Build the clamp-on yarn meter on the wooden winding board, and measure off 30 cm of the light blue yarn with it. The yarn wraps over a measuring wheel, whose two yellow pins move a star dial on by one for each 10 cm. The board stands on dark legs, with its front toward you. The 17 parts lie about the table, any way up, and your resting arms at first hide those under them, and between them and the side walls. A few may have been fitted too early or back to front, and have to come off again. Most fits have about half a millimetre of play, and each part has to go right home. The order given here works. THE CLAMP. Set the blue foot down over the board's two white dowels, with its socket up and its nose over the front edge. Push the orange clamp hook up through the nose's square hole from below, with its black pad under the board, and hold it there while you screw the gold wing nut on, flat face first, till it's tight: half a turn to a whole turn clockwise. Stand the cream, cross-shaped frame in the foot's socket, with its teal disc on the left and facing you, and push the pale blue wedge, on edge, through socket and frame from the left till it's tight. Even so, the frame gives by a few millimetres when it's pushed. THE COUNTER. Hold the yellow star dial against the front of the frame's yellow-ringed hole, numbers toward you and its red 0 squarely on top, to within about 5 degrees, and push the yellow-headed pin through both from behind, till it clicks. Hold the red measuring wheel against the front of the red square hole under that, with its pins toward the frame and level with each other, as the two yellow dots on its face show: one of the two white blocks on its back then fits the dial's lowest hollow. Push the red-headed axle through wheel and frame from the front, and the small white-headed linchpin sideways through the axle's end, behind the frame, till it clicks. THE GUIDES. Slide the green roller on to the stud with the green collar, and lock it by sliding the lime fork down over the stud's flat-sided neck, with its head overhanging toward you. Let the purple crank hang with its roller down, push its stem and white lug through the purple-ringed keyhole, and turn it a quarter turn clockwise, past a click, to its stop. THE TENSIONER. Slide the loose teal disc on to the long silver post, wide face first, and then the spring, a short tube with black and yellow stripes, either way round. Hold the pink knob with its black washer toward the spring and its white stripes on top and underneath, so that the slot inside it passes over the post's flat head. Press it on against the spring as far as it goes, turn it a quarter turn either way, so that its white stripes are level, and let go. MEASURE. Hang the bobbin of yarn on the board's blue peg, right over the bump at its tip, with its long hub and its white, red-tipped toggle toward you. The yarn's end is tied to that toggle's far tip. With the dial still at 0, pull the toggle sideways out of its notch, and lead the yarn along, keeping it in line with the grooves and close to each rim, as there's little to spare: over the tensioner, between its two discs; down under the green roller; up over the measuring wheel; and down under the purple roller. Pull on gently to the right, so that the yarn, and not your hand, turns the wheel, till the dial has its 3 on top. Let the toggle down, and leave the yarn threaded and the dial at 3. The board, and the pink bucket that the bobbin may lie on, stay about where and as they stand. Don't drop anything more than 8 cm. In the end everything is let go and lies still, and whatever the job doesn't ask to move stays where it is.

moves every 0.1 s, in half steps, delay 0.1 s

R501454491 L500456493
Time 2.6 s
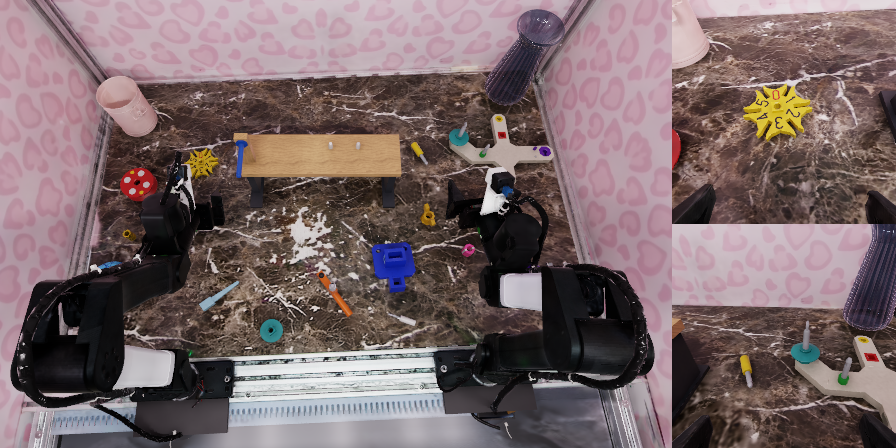C569 R569690349485520597599503515093 L418704348496551586600506501092

R501406479 L501410487
R503368469491500499500 L500368484
R500370465478500498500 L500348488
R499448464452502499500 L501384475488500500500
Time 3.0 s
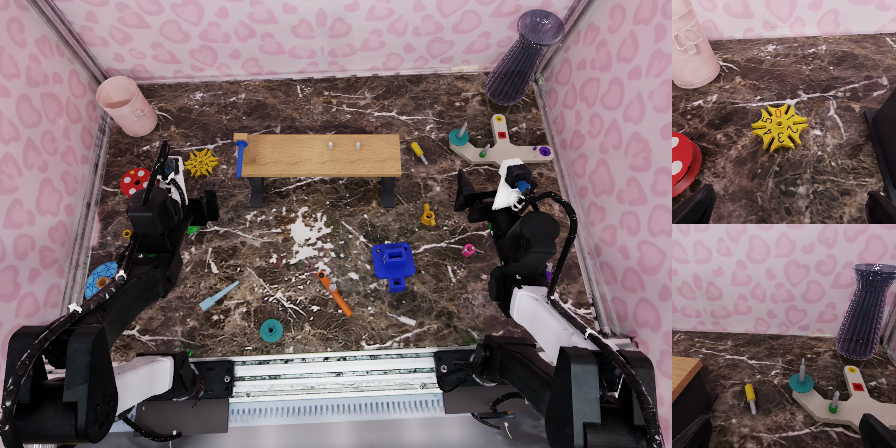C569 R569660345486509599599500514093 L418681348496545589600506501092

R499522464431502498500 L502424462473500498500
R500560465425504496500 L502446454466498498500
R500552462426504495460 L504450444455498496500
R498526457431504493460 L506448433449496495500
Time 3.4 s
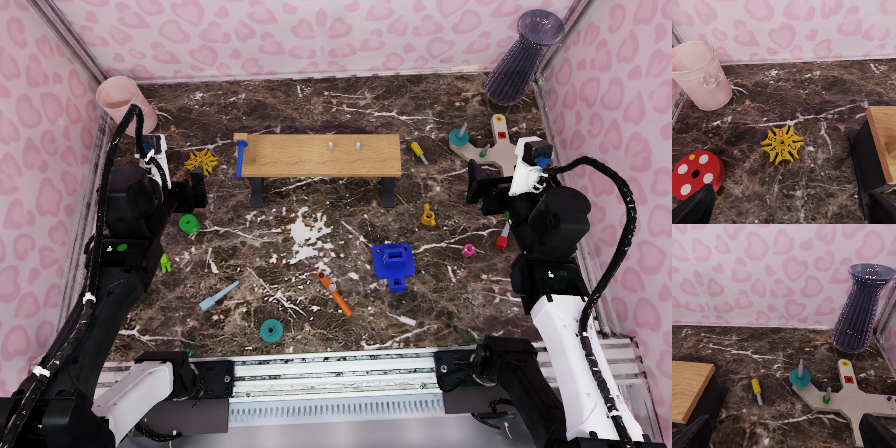C569 R569661343487534593599504513073 L418670344497553584600506500092

R500516465450502493467 L506466440458496496500
R501516461449502492487 L507480431454496495460
R501518456444504492494 L505494423447496496460
R499500455440504491500 L506480421442494495467
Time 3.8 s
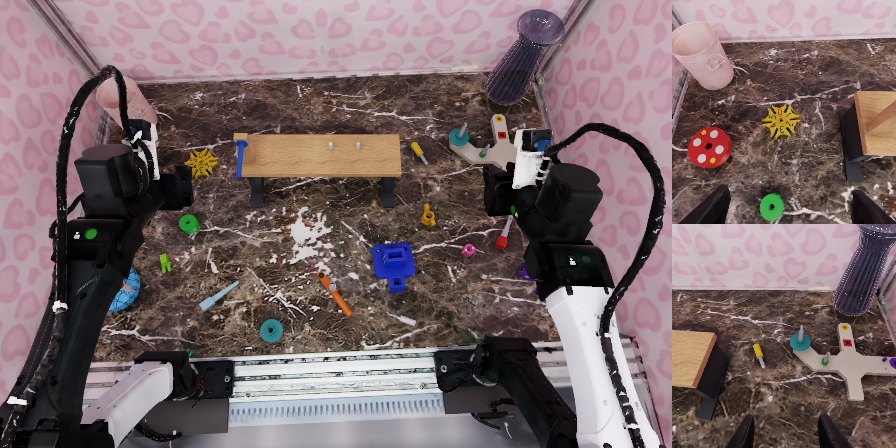C569 R569660339489556582599504510041 L419662338497569573600504500053

R501490452440504491500 L506474421440494494487
R504496444437504492500 L507484415435494495493
R504504439435504491500 L505492412435494495500
R503512445449504492500 L505500423448496497500
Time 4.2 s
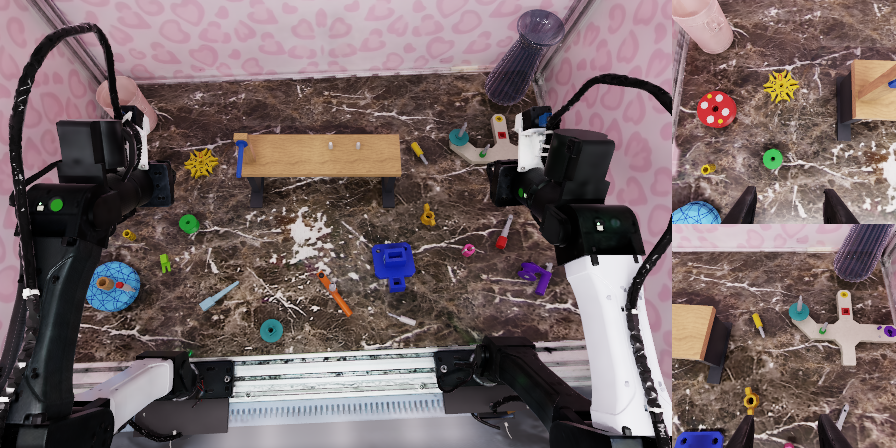C569 R569654337492575566600503508041 L420654331497584554600502502041

R502510447455504494500 L505500426455496496500
R502508450459504494500 L506498433460498497500
R502496459464504494500 L507490443464498497500
R501494463468504495500 L507488450469498497500
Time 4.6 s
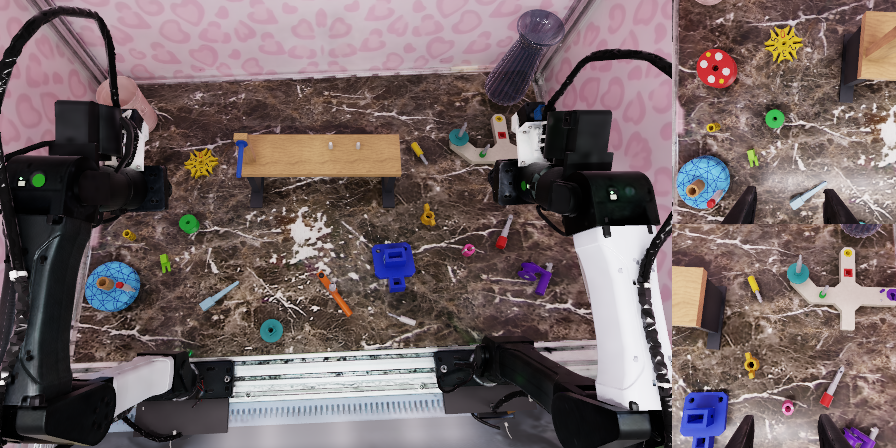C569 R569654332495586551600502507041 L420653324497592539600502503041

R502498466474502496500 L507492458474498496500
R502498466474502496500 L506496466482498496500
R501494468474502496500 L505500473488498497500
R501490468472504497500 L505500480490498497500
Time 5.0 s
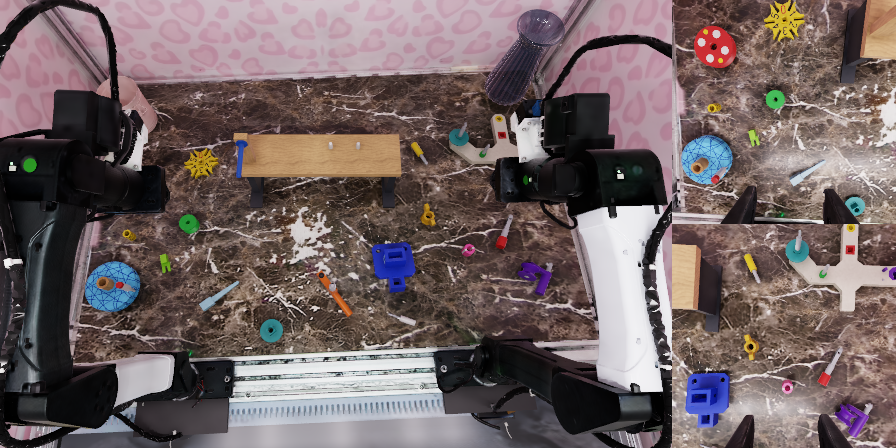C569 R569653330496591541600501506041 L420652321497595531600502503041

R501490468470504496500 L505498484494498499500
R502496466473502495500 L506498487
R500500469479502496500 L503496490
R501502472485502498500 L501496494
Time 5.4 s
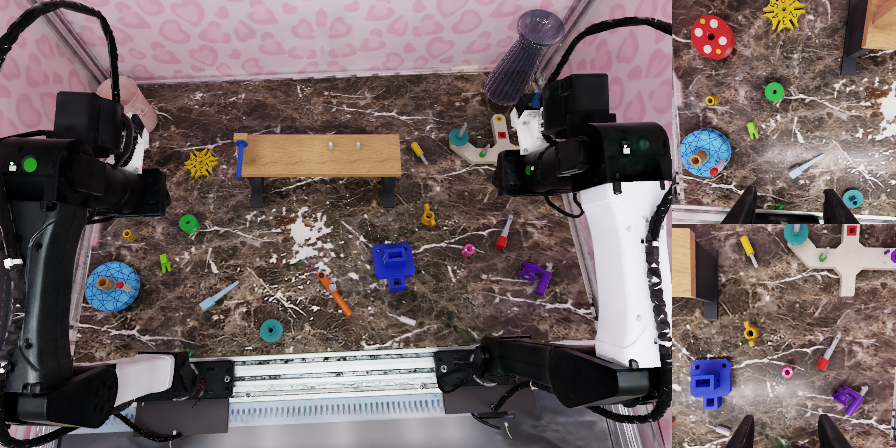C569 R569651329498595532600501505041 L421652319498596528600501504041

R502500478489502498500 L501498498
R500498484494500499500
R501498487
R501498491
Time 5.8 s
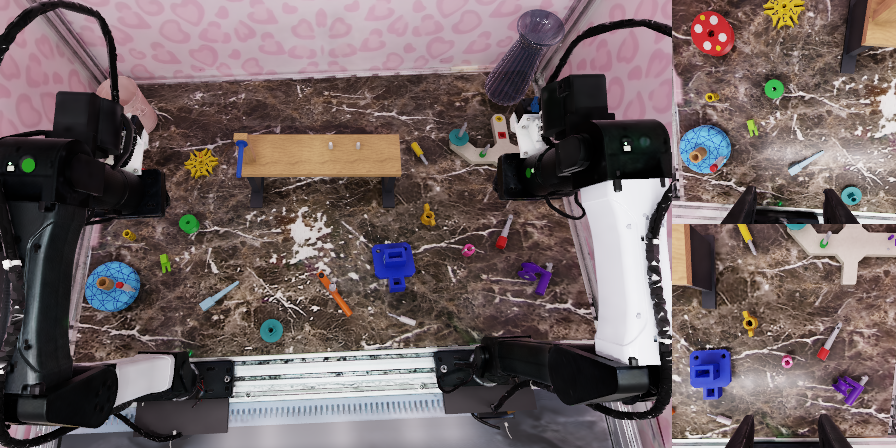C569 R569651327498596529600501504041 L421652319498596528600501504041

R499498495
hold
hold
hold
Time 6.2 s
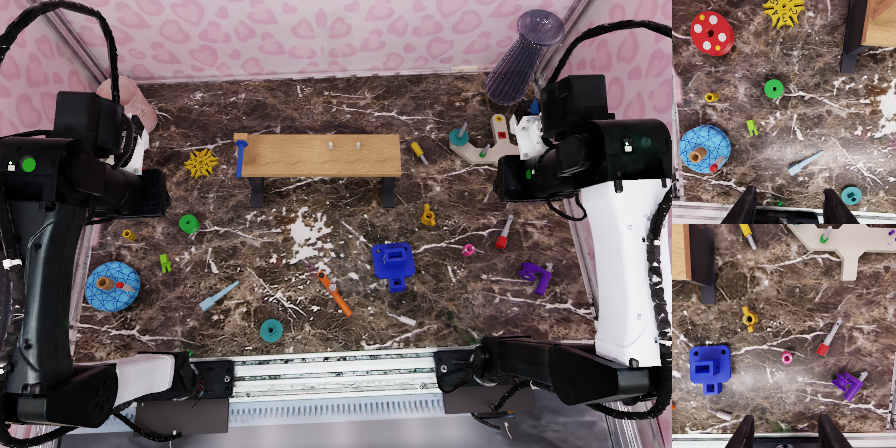C569 R569651326498596528600500505041 L421652319498596528600501504041

hold
hold
R483522494500500500538
R463546487500500500538
R451564480502500501519
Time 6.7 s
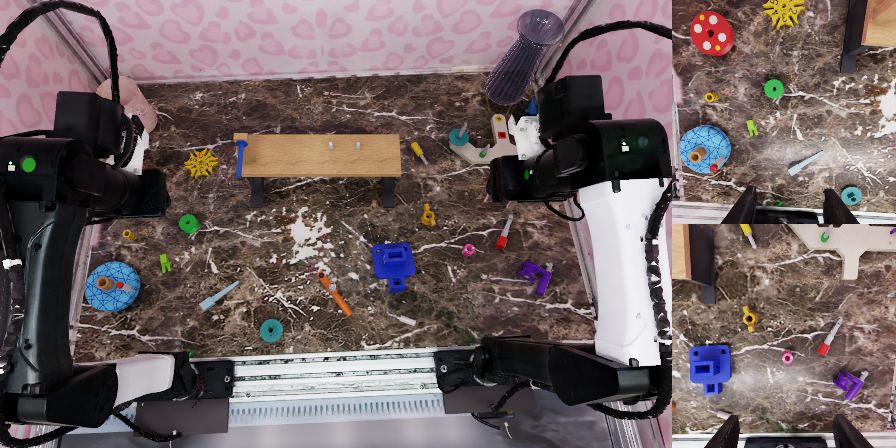C569 R566655325498597526600500506078 L421652319498596528600501504041

R450562479506502501500
R452554487513504501500
R451552491513506501500
R450556493512506503500
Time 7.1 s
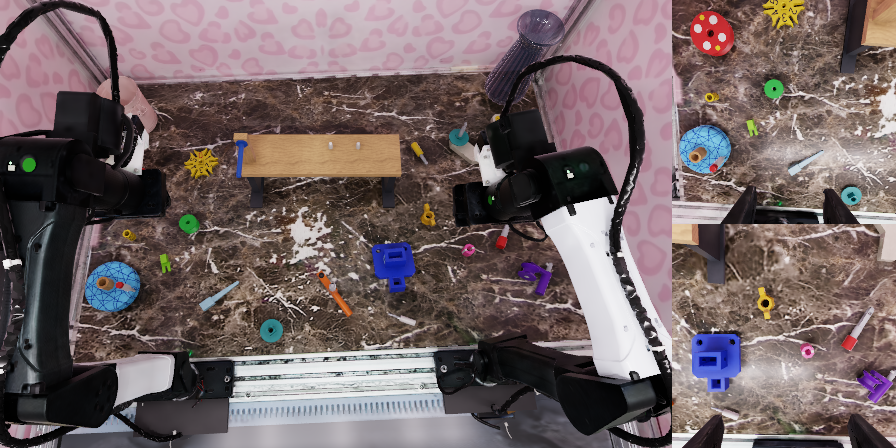C569 R557666319498597524600499509078 L421652319498596528600501504041

R452558494512506503500
R453558492512506503500
R451558491512506503500
R450558493512508503500
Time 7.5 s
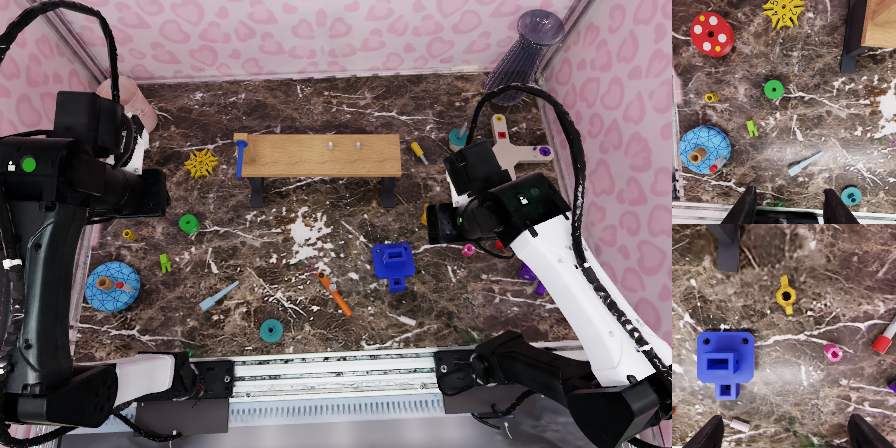C569 R549677316499597525599499510078 L421652319498596528600501504041

R450558493511508505500
R450558493511508505500
R450560493511508505500
R452558494510508503500
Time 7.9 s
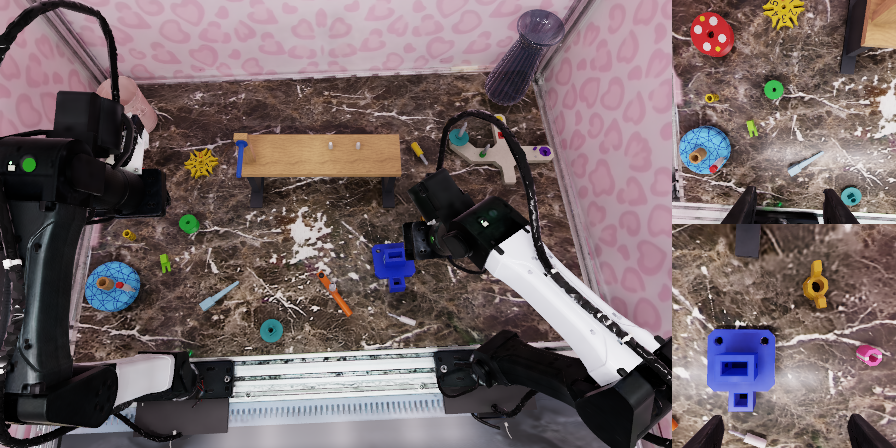C569 R540687312498596527599499511078 L421652319498596528600501504041

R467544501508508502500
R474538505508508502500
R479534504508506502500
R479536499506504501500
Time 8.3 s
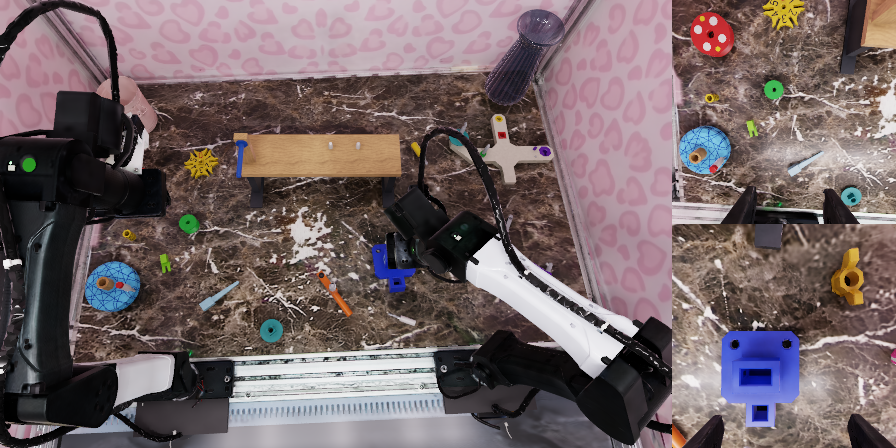C569 R534693311497596529600500509078 L421652319498596528600501504041

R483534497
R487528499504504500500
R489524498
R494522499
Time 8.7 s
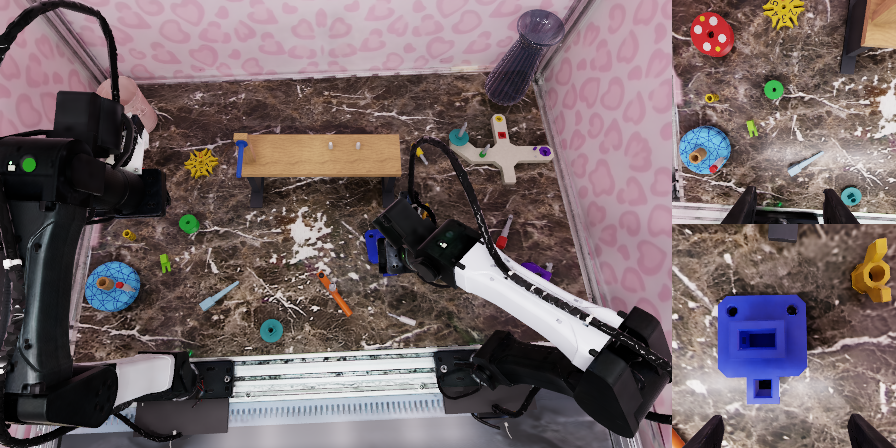C569 R531697310497595530600501509078 L421652319498596528600501504041

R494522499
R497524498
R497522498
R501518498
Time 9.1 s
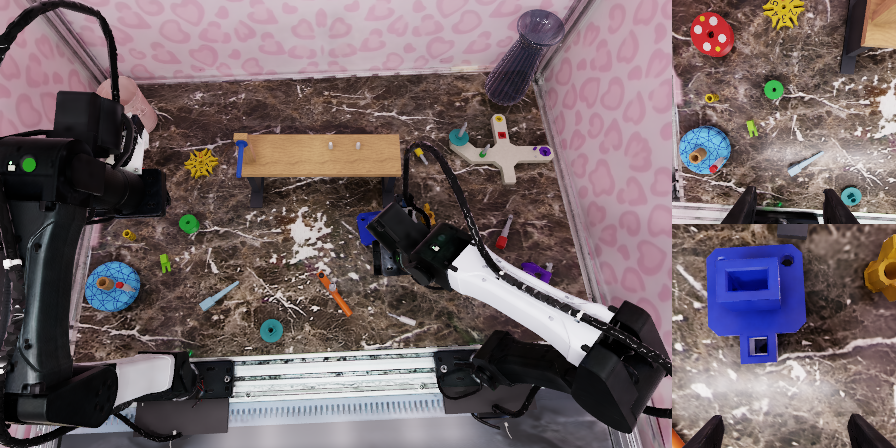C569 R529699309496595530600501509078 L421652319498596528600501504041

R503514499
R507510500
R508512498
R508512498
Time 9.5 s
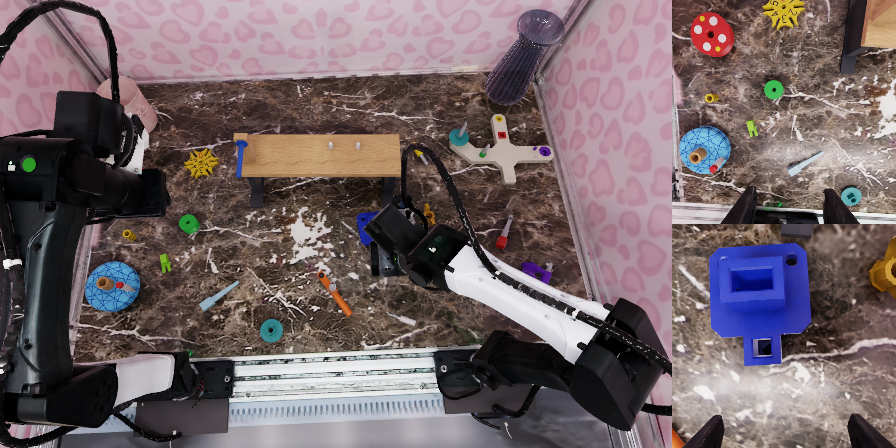C569 R528699309496595530600501508078 L421652319498596528600501504041

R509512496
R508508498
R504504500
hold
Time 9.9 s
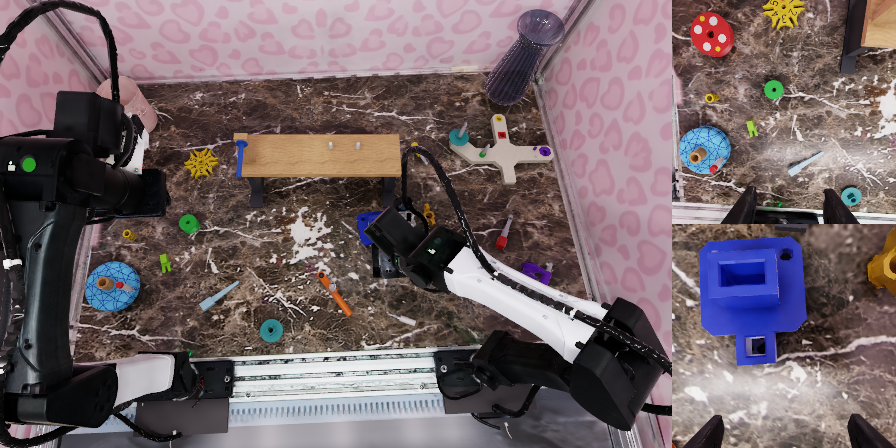C569 R530701309498595530600500508078 L421652319498596528600501504041

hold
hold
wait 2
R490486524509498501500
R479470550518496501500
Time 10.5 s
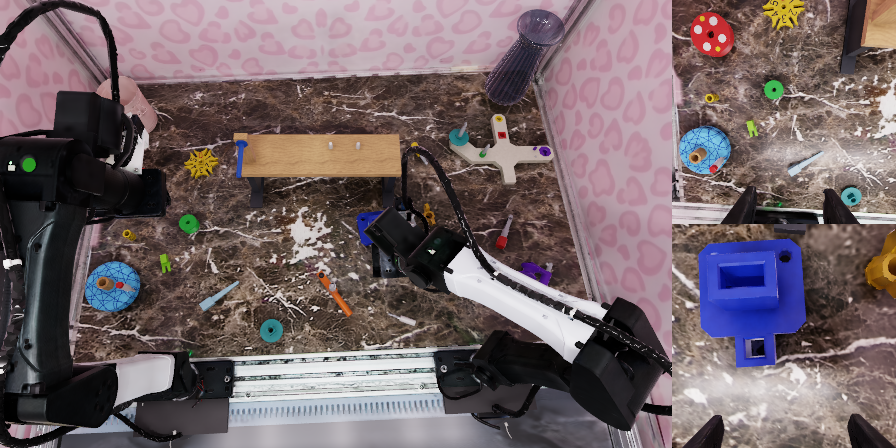C569 R529701310498595532600499508078 L421652319498596528600501504041

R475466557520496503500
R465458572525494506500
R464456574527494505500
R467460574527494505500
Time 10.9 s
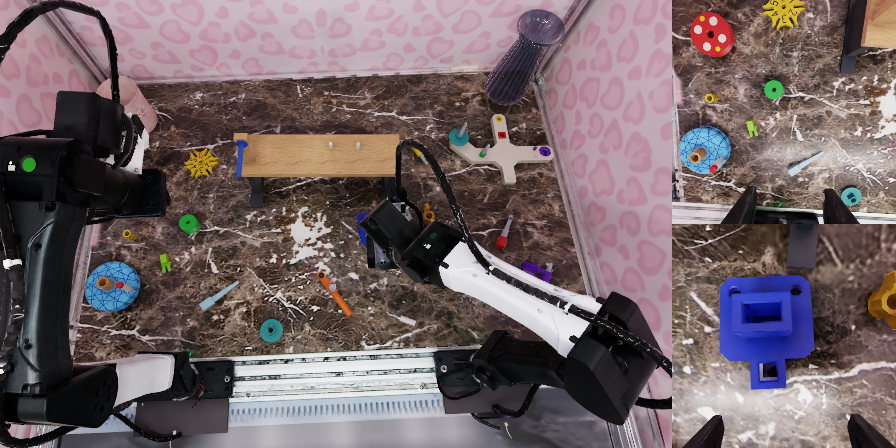C569 R526697317496592540599500510078 L421652319498596528600501504041

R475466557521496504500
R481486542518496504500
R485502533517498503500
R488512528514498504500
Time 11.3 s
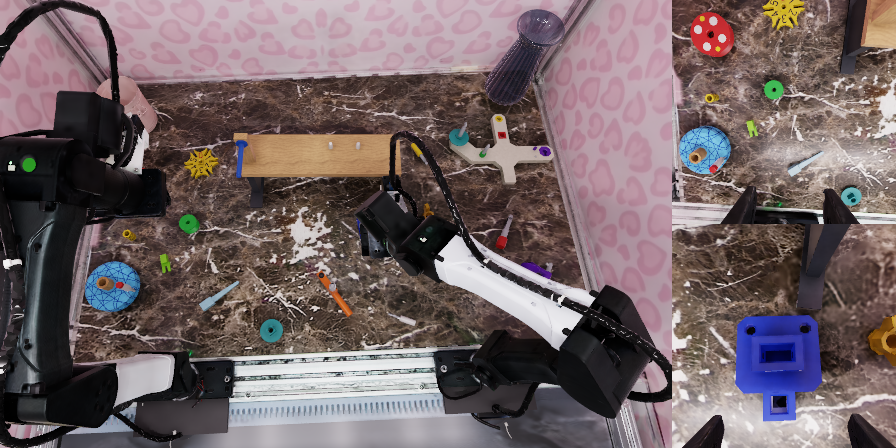C569 R523696323494587548599500512078 L421652319498596528600501504041

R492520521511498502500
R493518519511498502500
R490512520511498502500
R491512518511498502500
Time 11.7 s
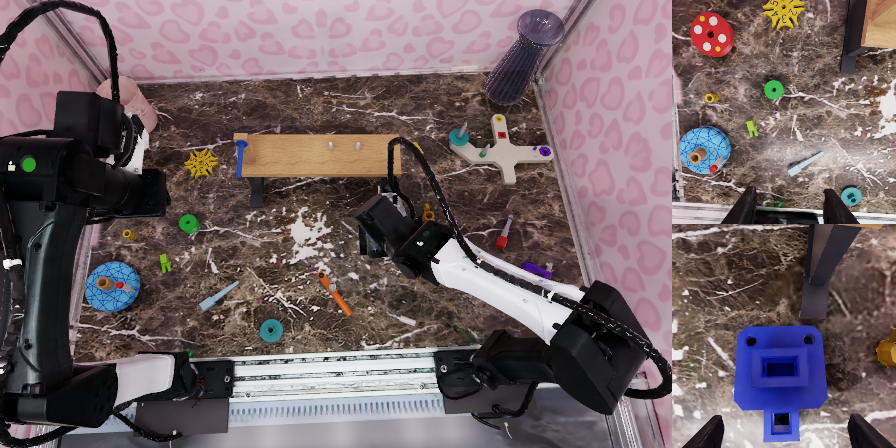C569 R523699324494586551599500512078 L421652319498596528600501504041

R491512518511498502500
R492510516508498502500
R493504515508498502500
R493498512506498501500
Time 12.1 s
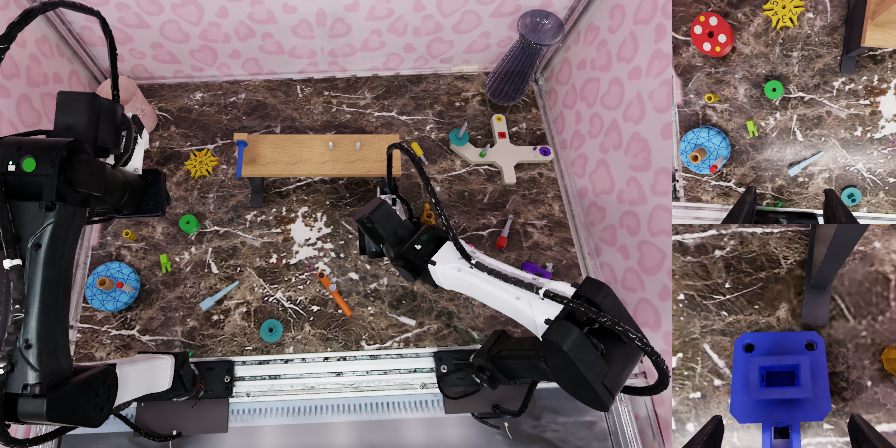C569 R522702325493585553599500512078 L421652319498596528600501504041

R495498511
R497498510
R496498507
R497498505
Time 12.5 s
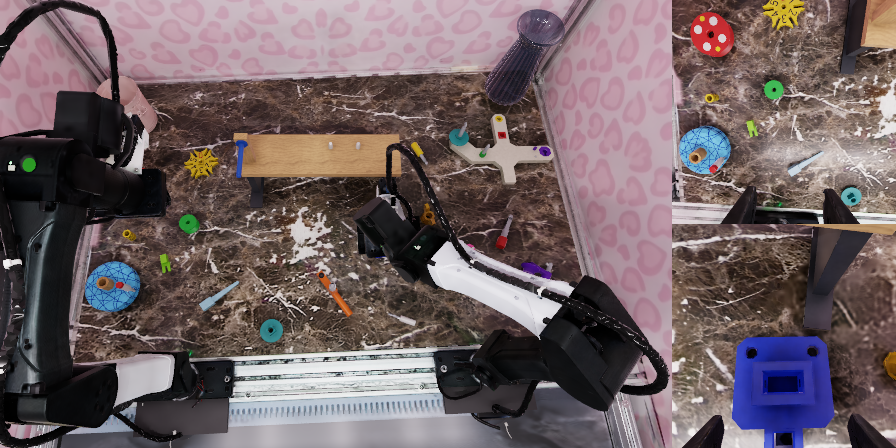C569 R522701326493584554599500513078 L421652319498596528600501504041

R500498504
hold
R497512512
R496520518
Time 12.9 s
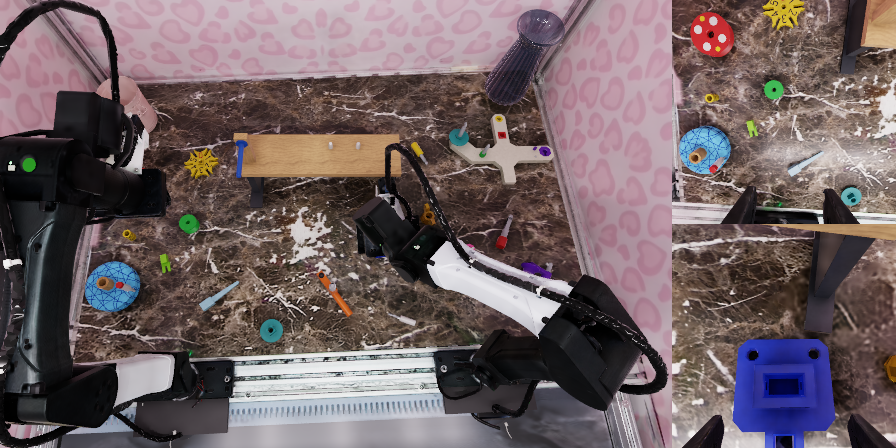C569 R521702326493583555599500514078 L421652319498596528600501504041

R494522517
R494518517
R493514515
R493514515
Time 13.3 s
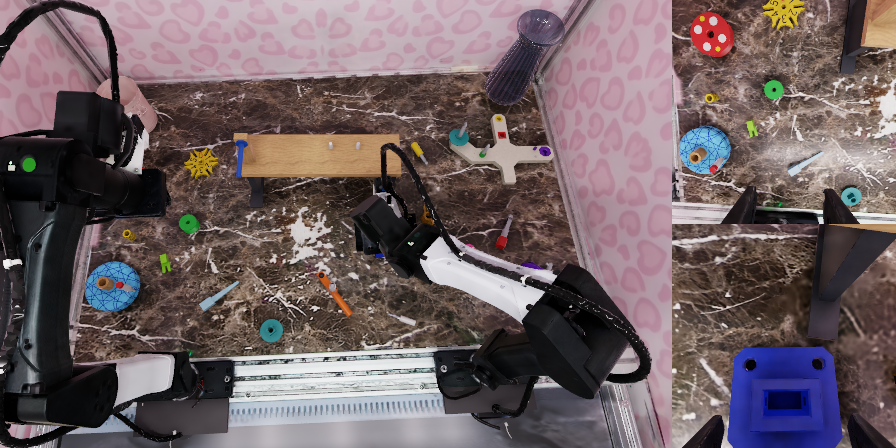C569 R521705329494583555599499513078 L421652319498596528600501504041

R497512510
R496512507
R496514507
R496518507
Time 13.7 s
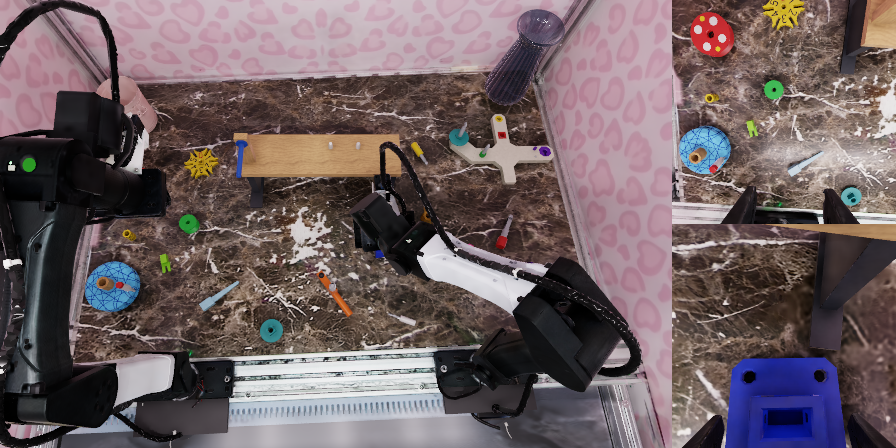C569 R520707331494583556599499513078 L421652319498596528600501504041

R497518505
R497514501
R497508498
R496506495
